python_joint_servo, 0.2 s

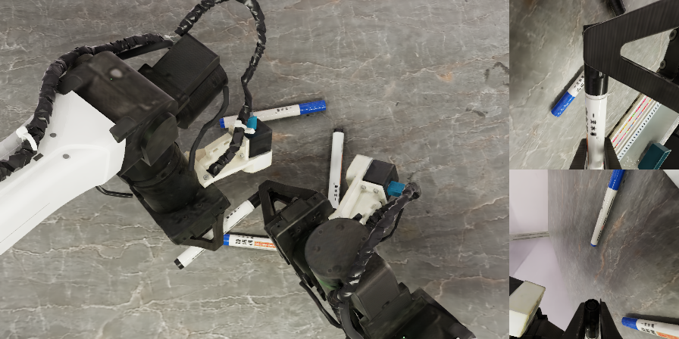R joints 47 88 34 22 4 90, 286 -10 84, 63 57 -53, -37 -38 -85, 13. L joints -33 110 83 -69 31 12, 235 54 86, -37 -38 -85, -58 -62 53, 13. Camera 163 -5 751, 22 2 -98, 11 -99 0
right.servo_j([0.824, 1.541, 0.597, 0.380, 0.078, 1.579])
right.gripper.move(0.013)
left.servo_j([-0.567, 1.916, 1.452, -1.211, 0.536, 0.216])
left.gripper.move(0.013)

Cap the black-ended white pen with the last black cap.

right.servo_j([0.860, 1.534, 0.596, 0.376, -0.033, 1.578])
right.gripper.move(0.000)
left.servo_j([-0.565, 1.914, 1.474, -1.102, 0.564, 0.221])
left.gripper.move(0.000)
